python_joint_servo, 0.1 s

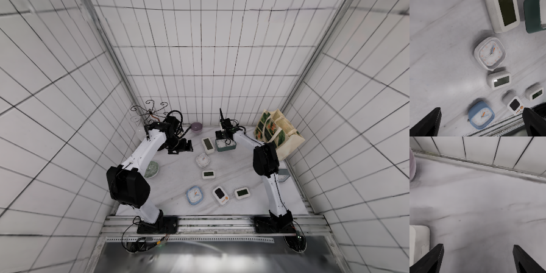R joints 23 139 116 -28 8 9, 578 -81 82, 64 11 -76, 20 -98 2, 82. L joints -13 99 94 -74 18 -12, 340 178 203, 12 -36 -93, -6 -93 35, 92. Camera -54 60 800, 65 0 -76, 0 -100 0
right.servo_j([0.404, 2.418, 2.032, -0.497, 0.143, 0.152])
right.gripper.move(0.082)
left.servo_j([-0.219, 1.728, 1.647, -1.283, 0.321, -0.211])
left.gripper.move(0.092)

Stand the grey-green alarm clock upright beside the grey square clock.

right.servo_j([0.375, 2.266, 1.930, -0.510, 0.115, 0.273])
right.gripper.move(0.041)
left.gripper.move(0.093)
